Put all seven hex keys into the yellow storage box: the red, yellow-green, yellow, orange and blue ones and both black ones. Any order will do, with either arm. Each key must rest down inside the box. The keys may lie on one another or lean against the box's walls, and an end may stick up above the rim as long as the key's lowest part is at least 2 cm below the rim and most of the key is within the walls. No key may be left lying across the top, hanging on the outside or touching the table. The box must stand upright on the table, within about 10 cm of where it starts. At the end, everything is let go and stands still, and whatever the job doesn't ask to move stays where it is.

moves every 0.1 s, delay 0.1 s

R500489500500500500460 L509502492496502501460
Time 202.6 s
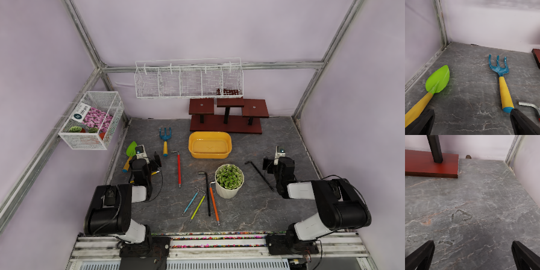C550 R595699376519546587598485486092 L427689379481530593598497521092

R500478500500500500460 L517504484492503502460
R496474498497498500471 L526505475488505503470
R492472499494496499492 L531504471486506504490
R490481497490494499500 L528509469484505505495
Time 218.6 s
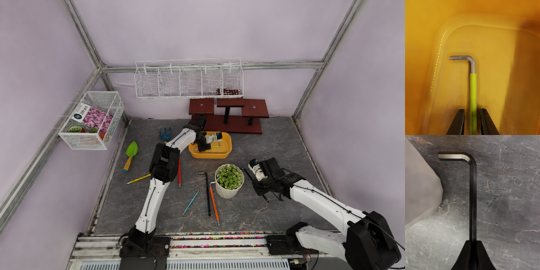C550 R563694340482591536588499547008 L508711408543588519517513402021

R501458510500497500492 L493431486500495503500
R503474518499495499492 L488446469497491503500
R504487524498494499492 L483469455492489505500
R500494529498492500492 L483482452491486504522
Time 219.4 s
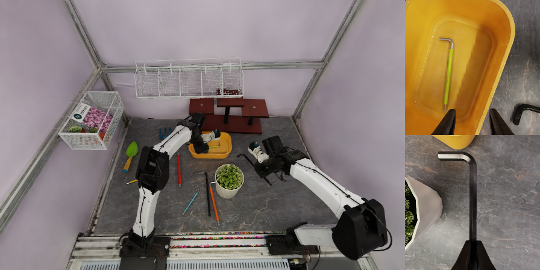C550 R563682354480593533584499554008 L501694388536592515532503405042

R488492530503491503492 L491492473501485501500
R486493536503490503492 L487497462499483502500
R488494529503492503492 L491495471500486502500
R487494529503492503492 L492495473501486501500
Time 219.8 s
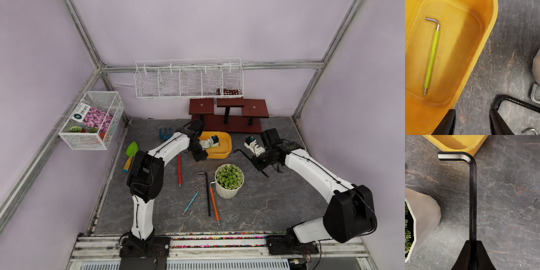C550 R561682362478592531579499561008 L498695376533593516542500409042

R485494529503492504492 L490498472501485501500
R482494535503491504492 L486503462500483502500
R485496527503493504492 L489499471501486502500
R484497526503493503492 L491499473501486501500
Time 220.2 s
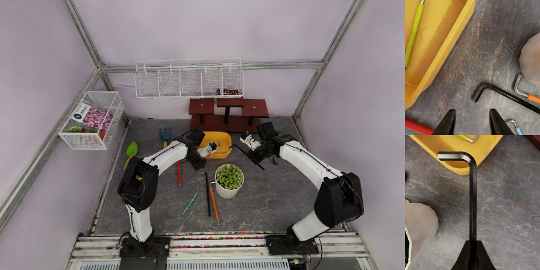C550 R557682370474592530575499566008 L496697365529594516552498415042

R481496526503492504492 L490501472502484501500
R477496532503491504492 L486506463500483502500
R481497525502493504492 L488503470501486502500
R479499521502492503492 L489503474501485502500
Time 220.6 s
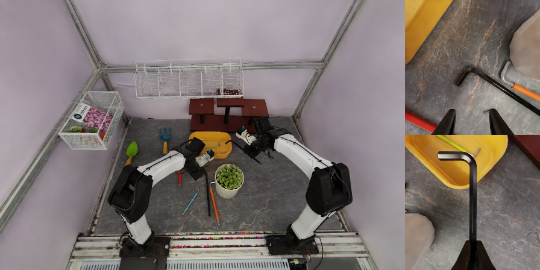C550 R554682378472591530572499570008 L493699354527595516561496421042

R475499520502492503492 L488506472502484502500
R469499524502490504492 L485511463500483503500
R474500519501492504492 L487507471501486502500
R474501517501492504492 L487507474502485502500
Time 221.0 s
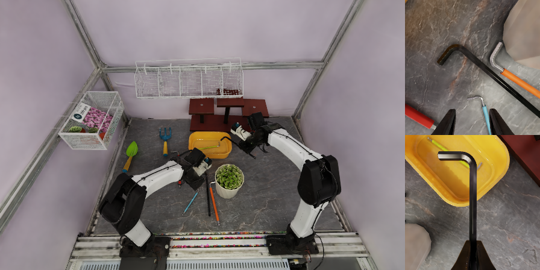C550 R548682385469590530567498574008 L491702343523596516570495428042

R473501516501492503492 L487509474502484502500
R468500520501491503492 L484514465501483503500
R473501515501492503492 L486510473502485502500
R469503516501492504492 L487511479503486502500
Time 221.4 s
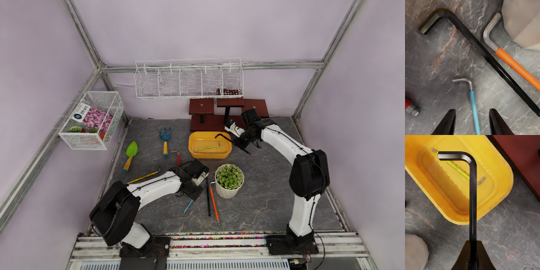C550 R541683391467590529562498578008 L489706332520597516577495436042

R465504517500492504492 L488513484503486502500
R466503518501492504492 L489513486503489502500
R462505518501492504492 L490513492503491502500
R463506514500492503492 L493511500505493501500
